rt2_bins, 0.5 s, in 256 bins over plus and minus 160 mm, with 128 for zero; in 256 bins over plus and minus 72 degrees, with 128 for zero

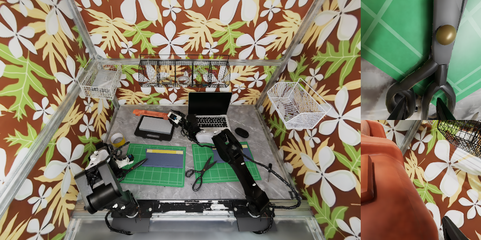R 533 130 137, 65 76 3, 63 -55 55, 49. L 176 418 23, -1 -1 -100, -77 -64 1, 38. Camera -115 68 878, 63 -1 -78, 0 -100 1

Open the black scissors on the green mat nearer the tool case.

0 128 128 128 128 128 128 124 128 127 128 128 127 128 55
